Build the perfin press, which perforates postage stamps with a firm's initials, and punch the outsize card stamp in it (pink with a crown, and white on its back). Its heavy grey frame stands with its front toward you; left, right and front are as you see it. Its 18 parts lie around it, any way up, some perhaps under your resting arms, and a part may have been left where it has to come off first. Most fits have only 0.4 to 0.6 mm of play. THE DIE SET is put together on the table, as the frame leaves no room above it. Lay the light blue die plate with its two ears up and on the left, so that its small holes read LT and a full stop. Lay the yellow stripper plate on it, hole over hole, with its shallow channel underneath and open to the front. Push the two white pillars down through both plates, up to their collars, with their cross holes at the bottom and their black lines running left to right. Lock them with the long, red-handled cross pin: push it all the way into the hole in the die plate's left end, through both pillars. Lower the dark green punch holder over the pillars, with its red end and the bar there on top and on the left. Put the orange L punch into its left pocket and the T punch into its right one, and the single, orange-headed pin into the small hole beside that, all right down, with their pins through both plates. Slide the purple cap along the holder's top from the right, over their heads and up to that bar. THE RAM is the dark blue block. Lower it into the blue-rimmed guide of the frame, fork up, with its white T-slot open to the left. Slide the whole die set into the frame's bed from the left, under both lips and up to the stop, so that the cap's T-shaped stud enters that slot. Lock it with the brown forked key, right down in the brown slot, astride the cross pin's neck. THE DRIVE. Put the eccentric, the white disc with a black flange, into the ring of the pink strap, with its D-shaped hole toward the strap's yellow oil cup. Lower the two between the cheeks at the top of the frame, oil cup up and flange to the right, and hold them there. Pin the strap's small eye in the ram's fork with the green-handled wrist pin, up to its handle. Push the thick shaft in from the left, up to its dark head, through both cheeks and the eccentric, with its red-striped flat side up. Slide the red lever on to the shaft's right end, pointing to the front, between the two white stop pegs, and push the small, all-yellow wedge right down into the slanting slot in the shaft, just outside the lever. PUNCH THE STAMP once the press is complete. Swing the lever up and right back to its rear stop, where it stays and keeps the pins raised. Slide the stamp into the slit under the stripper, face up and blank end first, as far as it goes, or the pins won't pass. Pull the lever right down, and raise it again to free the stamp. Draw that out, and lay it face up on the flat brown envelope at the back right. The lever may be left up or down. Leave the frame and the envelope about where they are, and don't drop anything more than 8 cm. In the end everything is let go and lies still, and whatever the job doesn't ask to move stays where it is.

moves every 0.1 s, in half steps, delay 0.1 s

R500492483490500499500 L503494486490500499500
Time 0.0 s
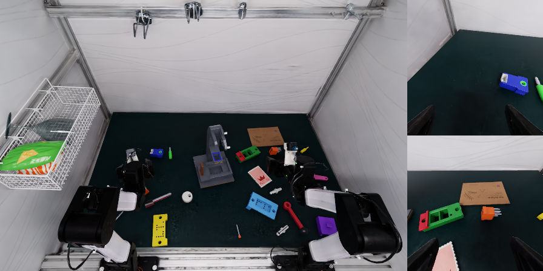C550 R583698381487542590599507511093 L426702377468540586595507531094

R500486468477500498500 L504486472479502499500
R501474456471500498500 L505476461473502499500
R501468454467502497500 L506474460469502498500
R503448444460502494500 L516460448460506494500
R504432429454504492500 L526444437453510490500
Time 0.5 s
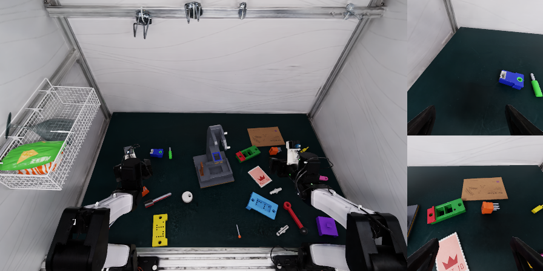C550 R583692376487552585599508510093 L426696373469547582595510530094

R503426418448504492500 L533432429451512487500
R503442408442504490500 L537442424448514486500
R505476402433504491500 L538476416439514487500
R503494399431504491500 L537492411434514488500
R504494404433504491500 L537492413437514486500
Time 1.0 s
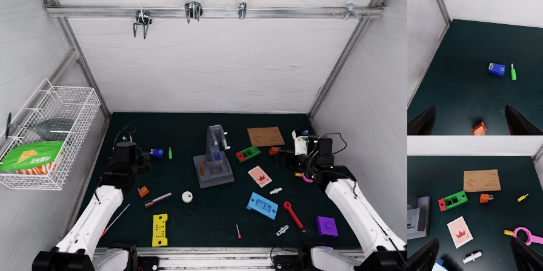C550 R583673366491570571600505507093 L432678365479565573597508521094

R502492410438504491500 L535486419441512488500
R503492414439506492500 L535488423443512488500
R504492417443506493500 L536490428445512487500
R504498434455506495500 L525498441458508492500
R505498438460506494500 L523498447463508491500
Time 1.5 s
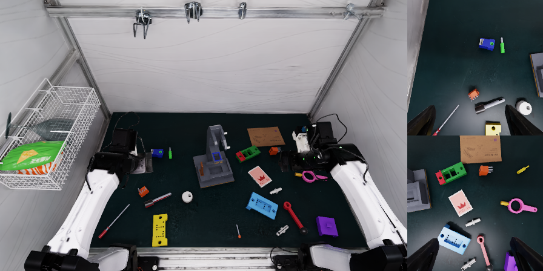C550 R583669355496589545600503504093 L438671355490585552599506511094

R501498441461504495500 L522496450465508492500
R501492448466504494500 L521490459468508493500
R502494458474504495500 L518492466477506494500
R503498467480502495500 L516496467479506495500
R502498475486502497500 L513496469479506495500
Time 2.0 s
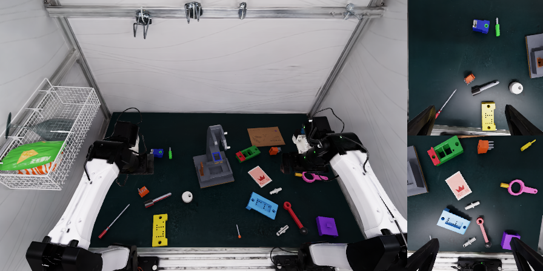C550 R583668348498596527600501502093 L442670349496593537600502506094

R502496484492502497500 L514492473480506497500
R502494488 L516490474480506497500
R501494490 L516492474480506497500
R500494494 L513494475482504496500
R499496496 L507496479486504497500
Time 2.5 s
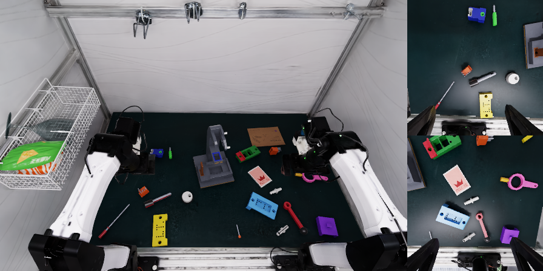C550 R583668347499597524600500502093 L444668347498596529600501503094

L504498482490502499500
L503498486494502500500
L501498490
L503498492
L502498494
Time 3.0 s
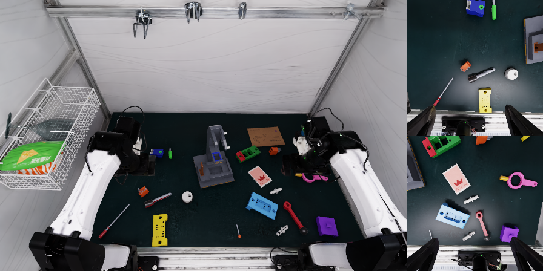C550 R583668346500597524600500501093 L444668345499597526600500503094

L501498496
hold
hold
hold
hold
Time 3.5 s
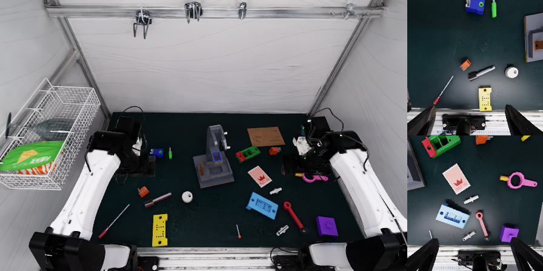C550 R583668346500597524600500502093 L444668344499597524600500502094

R487500500501486503500
R477500500501470503500
R470504502502462505500
R467510503504460506500
R468516508506462506500
R466520505506462506500
R461532503506458506500
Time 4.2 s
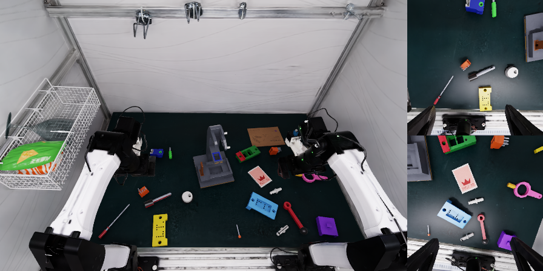C550 R579669347495597524598500520093 L444668344499597524600500502094

R455538501508452507500
R450548497510448508500
R450550497512446508500
R448550497514446509500
R448550499514444509500
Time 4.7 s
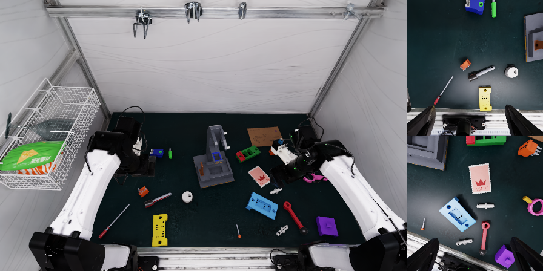C550 R571679345485596523588502548093 L444668344499597524600500502094

R448552497515444512500
R448556492515444512500
R450558487515446512500
R449558482515446512500
R453558482515450512500
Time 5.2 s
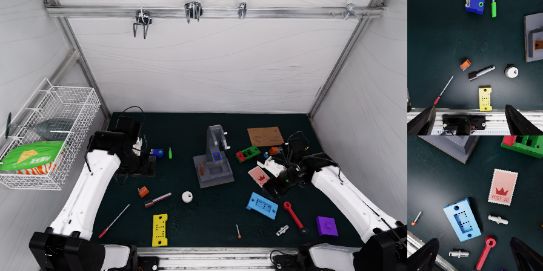C550 R564691342475595521569502573093 L444668344499597524600500502094

R458554481513456511500
R465544486511464510500
R469536491511472510500
R472530495509478510500
R477528494506484508500
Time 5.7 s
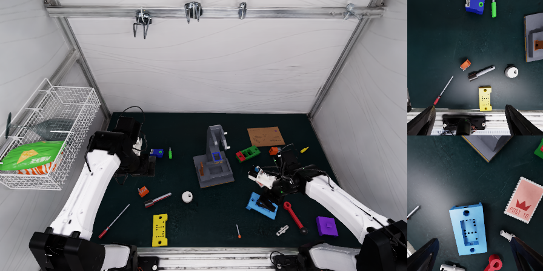C550 R559701339469593520553500585093 L445668344499597524600500502094

R479524495504486508500
R481524493502488507500
R482526492500488506500
R485528488498490506500
R485528488498490506500
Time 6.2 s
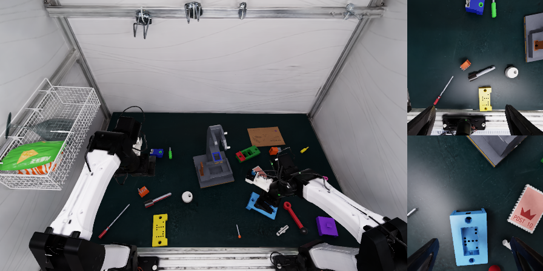C550 R557703339467592521549498587093 L445668345499597524600500502094

R487526489498490506500
R487520489498492506500
R491516490496492505500
R491514488496494505500
R492514487496494505500
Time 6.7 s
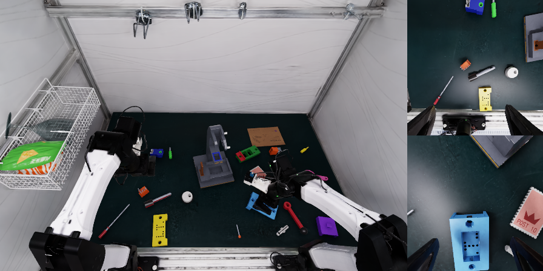C550 R556705339467592521548497588093 L445668345499597524600500502094

R494512487496494505500
R494512487496494505500
R495510490496496505500
R496506494
R499502497
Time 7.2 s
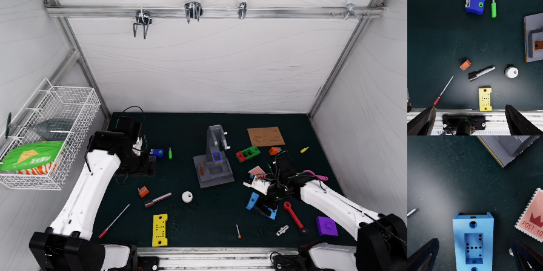C550 R555707338464592519546500589093 L445668345499597524600500502094

hold
hold
hold
hold
R496516505
R490528511502498501500
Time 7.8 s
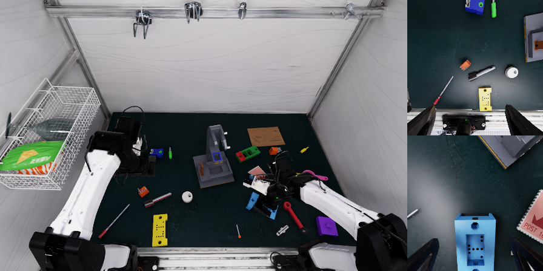C550 R554707338463591518545500589093 L445668345499597524600500502094

R490526511
R488522511
R485516512
R486518510
R491516507
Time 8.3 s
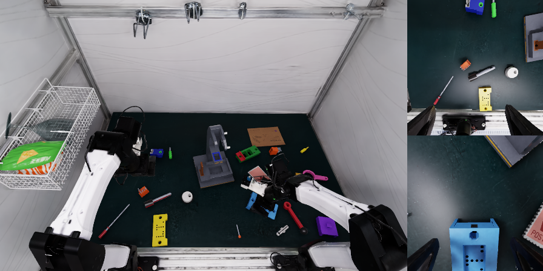C550 R553713339463591518544500590093 L445668345499597524600500502094

R493512508501502498500
R491512507
R492516506
R494516506
R498512506
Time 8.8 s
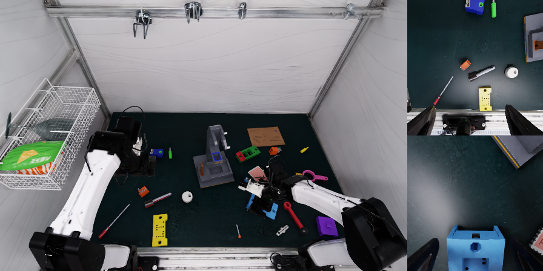C550 R551716339463591517543501590093 L445668345499597524600500502094

R500506506
R500502506
R501502504
R501502503
R503502503
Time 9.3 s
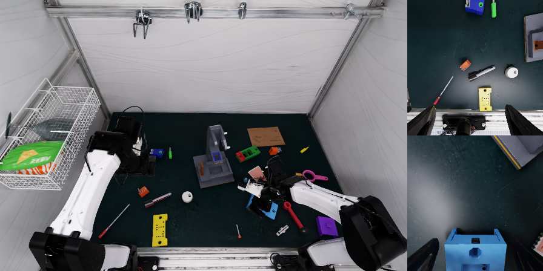C550 R551716339463591517543500590093 L445668345499597524600500502094

R504502501
R504502501
hold
hold
hold
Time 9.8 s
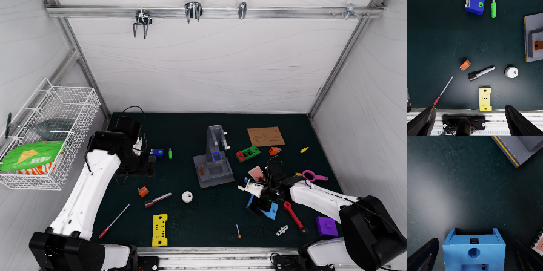C550 R551717340464592518545500589093 L445668345499597524600500502094

hold
R500500500499500502460
R500500500499498502460
R500500500499498502477
R500500500500498500487
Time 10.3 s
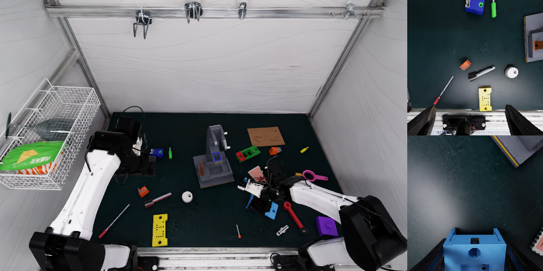C550 R551717340464592518545500589066 L445668345499597524600500502094

R498500499500498500487
R498500499500498500487
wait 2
R500478500
R498456499
R498456499
R496458505
R496470505
R498478506
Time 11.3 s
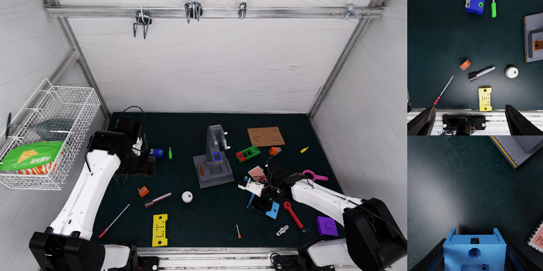C550 R552714339465592516544501590066 L445668345499597524600500502094

R495476507
R495476509505500504490
R494478511505500504490
R495484509
R497494503
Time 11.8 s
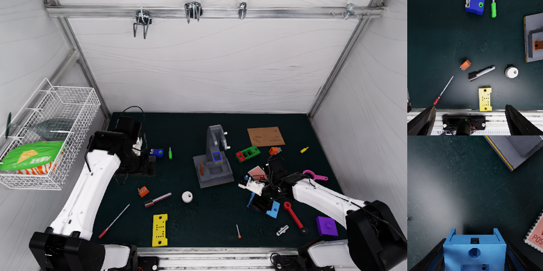C550 R551711340464592518544500590066 L445668345499597524600500502094

hold
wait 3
R506478494513494498490 L515498499497500490500
R512456489524488498490 L530496500494500481500
R505454498530486498490 L541496497490500473500
R498476506527486497490 L546496495486498468500
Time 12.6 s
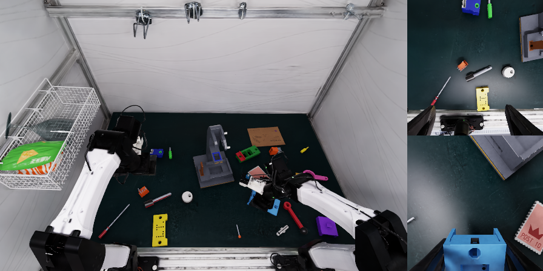C550 R551703340460587527541490591066 L447667346505597524600494501094

R489504513521488495490 L555504494480496461500
R486510523523490495490 L563510495477496456500
R470498536534488499490 L568516498474496453495
R456486548545486503490 L570516499473494450495
R442476552552484508490 L571514504473492450495
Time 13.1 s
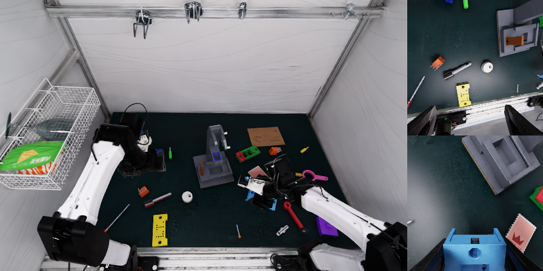C550 R547701342457584534533479592066 L457669346526596514596473502091

R434470555556486511490 L569512507474490448500
R430462556557488513490 L568510511474490448500
R426456555556488515490 L566510510472490448500
R423454549555490517490 L564510510472490448500
R422450543557490520490 L562508509470488447500
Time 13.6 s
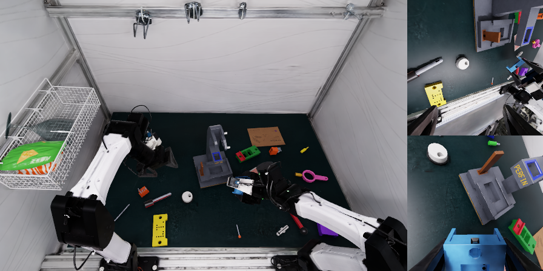C550 R532695348444566550522454586066 L470671349554584500583446513088

R420444534555490524490 L561508507469488449494
R421436527556492528490 L559506508467488448494
R421428519555494530490 L557504507467488448495
R421422513554494534490 L555502506467488448500
R449436514541498527490 L540498501473490461500
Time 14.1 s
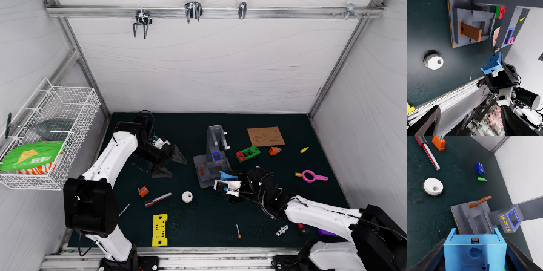C550 R516688349431544557519435573066 L481673352575566492565429527081

R452434509540500531490 L538498501475492464500
R452430498541500533490 L540498501473492463500
R459444496533500526490 L532502499475492470500
R458442487532498530490 L548510491474494472500
R457434483533500533490 L563510484476496472500
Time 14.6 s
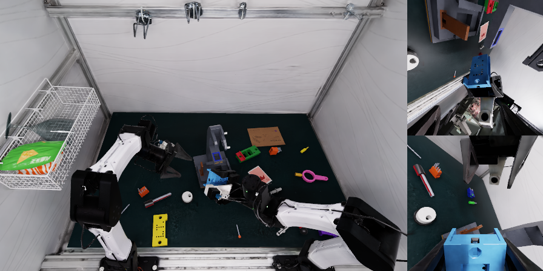C550 R505680346422524558524426563066 L486674354585551490551423538081

R452436473534498535490 L554506485480498478500
R456442468531496534490 L532498492487496483500
R471444479527500533490 L511490500494496487500
R478448490523504531490 L501492496493496491500
R482452498520506528490 L501492492492498493500
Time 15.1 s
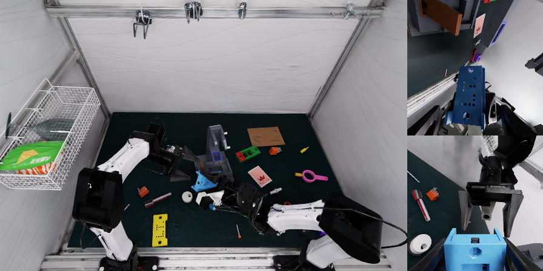C550 R495673340416505554530421554066 L493676353589545487546421542081

R483458500517506525490 L499494491492498493500
R485456505513508524490 L499496491494498494500
R485452505513508524490 L498496493
R487452506514508522490 L499494497
R487458506512506521490 L498492499
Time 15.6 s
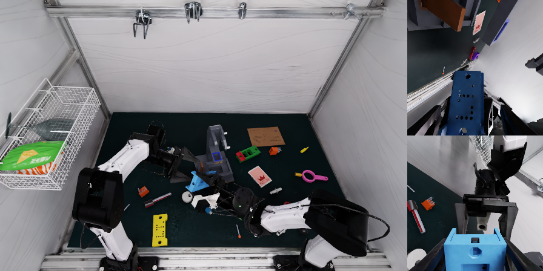C550 R491672338415498553534421551066 L494676351590542486543422546081

R489462507510506518490 L498496499
R492466506509506518490
R498470506507508515490
R502474507507508515490
R504476508506508513490
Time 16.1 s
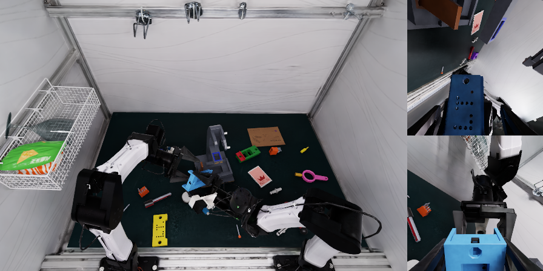C550 R489669338415493552536421549066 L493675351590541487542421545081

R504478508506508513490
R504478508504508512490
R502480507504506512490
R502480505503504510490
R503484503502502507490
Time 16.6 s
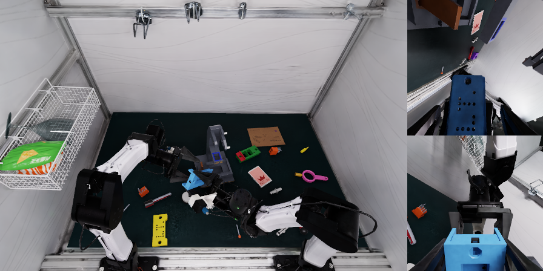C550 R489668339417489554541421546066 L493675351590541487542421545081

R502490501
R501496498
hold
hold
hold
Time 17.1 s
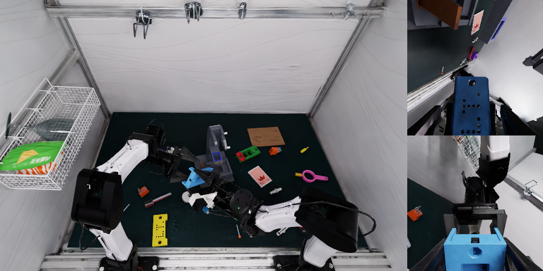C550 R489666339417487555542422545066 L493675351590541487542421545081

L515508501501500503500
L527514503
L532516505504500501500
L532516507
L526512509
L523510508
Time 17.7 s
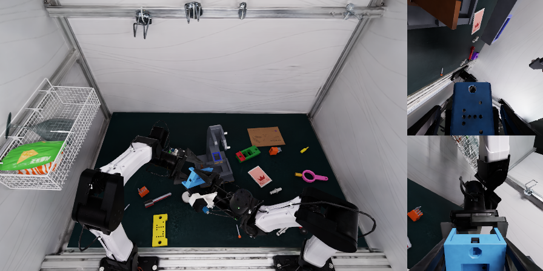C550 R489666339417487555543422546066 L497677351590541486542421544081

L521508505
L521508505
L521508505
L520510505
L515508505
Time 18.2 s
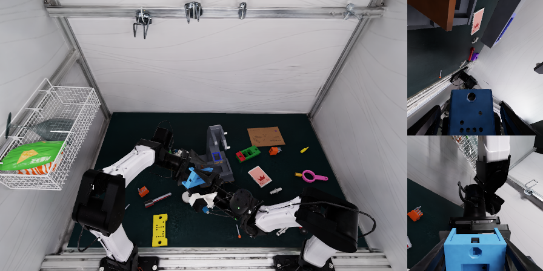C550 R489667339417487555542422546066 L501679350590541486542421544081

L510504508
L506500506
L504500506
L505502504
L505502504
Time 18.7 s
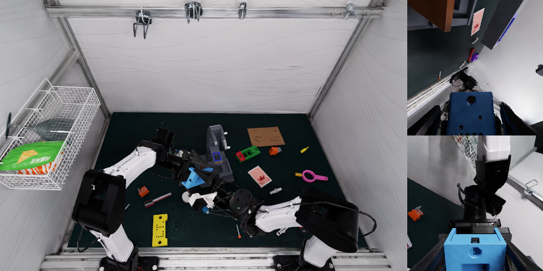C550 R489667339417488555542422546066 L501679351590541487542421544081

L505502504
L503502503
hold
hold
hold
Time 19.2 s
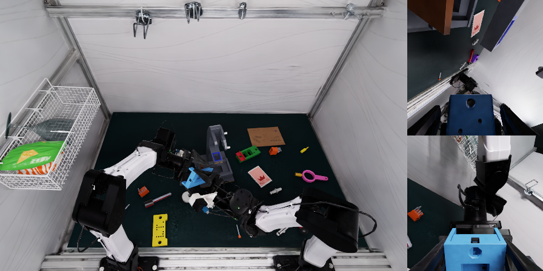C550 R489666339417487555542422546066 L502679351590542488543421544081

hold
L500500500500500500460
L500500500500500500460
L500500500500500500479
L500498500500502500488
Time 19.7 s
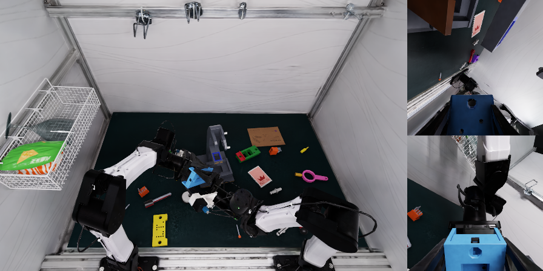C550 R489666339418487555543422546066 L502680351590542488543421544053

L500498500500502500488
L500498500500502500488
hold
hold
hold
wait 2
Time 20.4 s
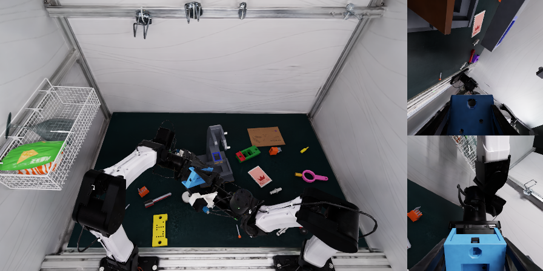C550 R489666339418487555543422546066 L502679351590543488544421544053

R500504500
R500504500
R500506500
R500504500
R500504500
R500504500
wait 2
R500504500500500500515
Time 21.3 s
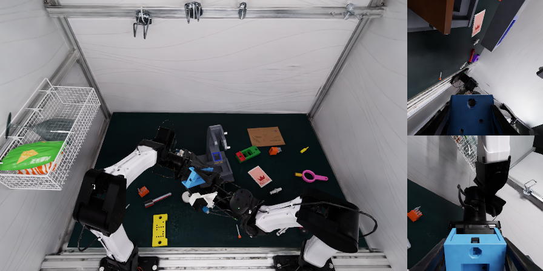C550 R489666339418487555543422546066 L502679351590542487544421544053

R500504500500500500515
R500502500500500500512
R501504503
R501504503
R501502503
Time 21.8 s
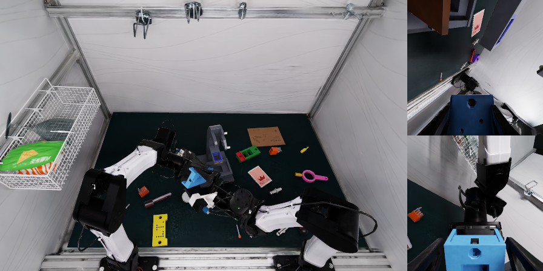C550 R489666339417487554542422546080 L502679351590542487544420542053

R515506495
R525506488
R531506483
R524490487
R519488488
R517488487
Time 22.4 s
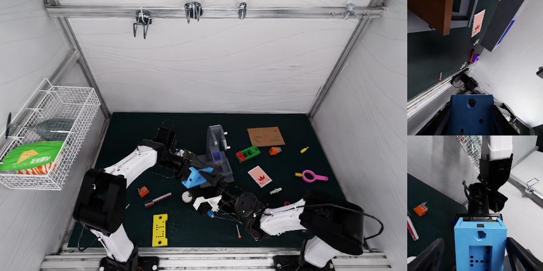C550 R493669337417489555541422547080 L502679351590542487544421543053

R518490485
R517490487
R517490487
R517490487
R514486490
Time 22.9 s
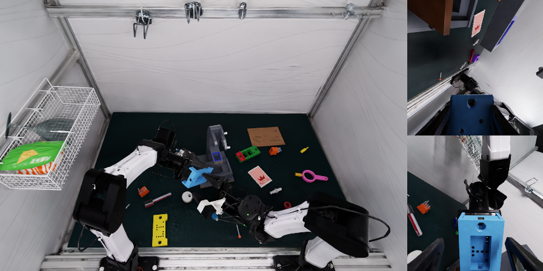C550 R496670335417489554541422547080 L502679351590542487543421543053

R509484493
R506486496
R503488497
R503490497
R503490499
